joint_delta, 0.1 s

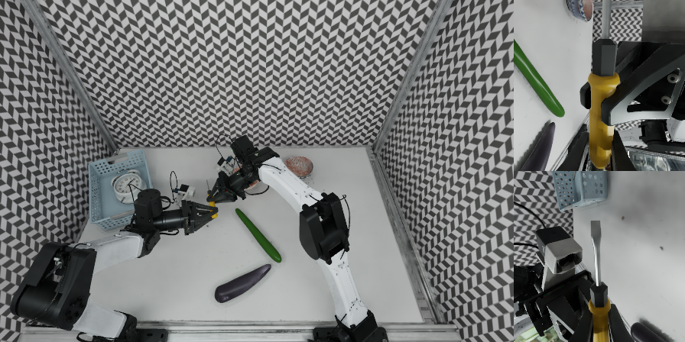R joints 33 130 121 -57 -51 29, 359 88 178, -22 79 -58, 15 -56 -82, 15. L joints -13 88 35 33 59 -71, 313 80 174, 26 -95 -17, 3 -17 98, 18. Camera -110 -52 895, 63 0 -78, -1 -100 -1

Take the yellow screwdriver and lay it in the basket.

R500500500500500500529 L500500500500500500482
